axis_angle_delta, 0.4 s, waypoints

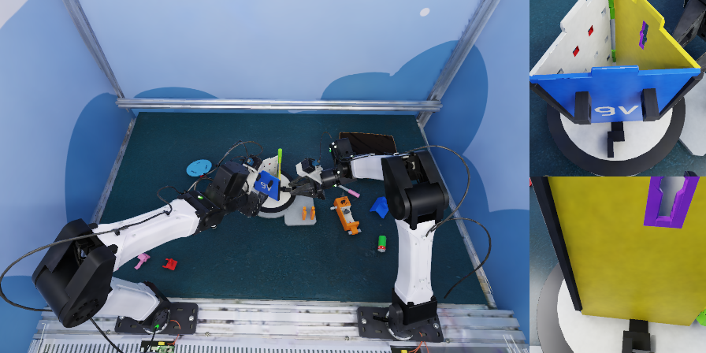R 375 -50 58, -9 92 -38, 99 11 2, 24. L 313 70 139, 62 -41 -67, -54 -84 1, 67. Camera -123 27 847, 57 2 -82, 2 -100 0

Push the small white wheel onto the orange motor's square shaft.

right position: 0.5 -2.4 0.5; rotation: -0.84 0.26 -0.48 4.0; gripper: 2.4
left position: 0.0 -0.2 2.2; rotation: -0.63 -0.77 0.12 3.6; gripper: 6.8
